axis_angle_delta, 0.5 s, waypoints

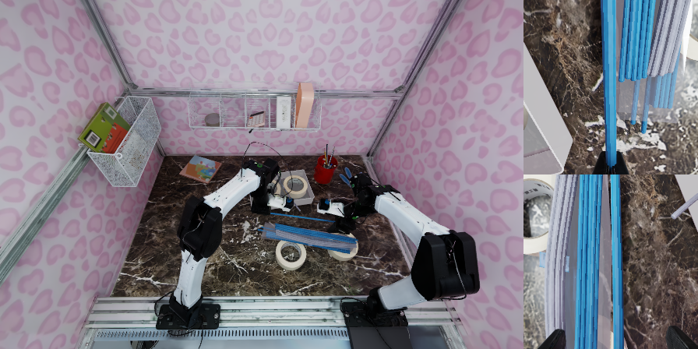R 285 -196 120, 9 49 -87, 98 -18 0, 70. L 328 50 119, -5 -15 -99, -99 16 2, 3. Camera -104 70 871, 64 -1 -77, -1 -100 0

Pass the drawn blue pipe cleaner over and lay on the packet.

right position: 0.1 0.0 0.0; gripper: 4.4
left position: -0.2 -3.3 0.1; rotation: 0.40 -0.76 -0.52 1.2; gripper: 0.0
